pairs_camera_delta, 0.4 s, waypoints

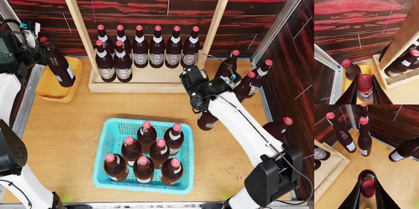R 228 -17 755, 56 -3 83, 58 72 -37, 29. L -416 -221 790, 19 -56 80, 97 21 -8, 29. Camera 867, 3 -48 -88

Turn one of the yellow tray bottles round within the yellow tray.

R: position x=-3 y=+1 z=+1 rotation rx=-0.3 ry=-1.0 rz=+0.5 grip=+28 | L: position x=-1 y=-15 z=-39 rotation rx=+1.3 ry=-4.2 rz=-6.1 grip=-29
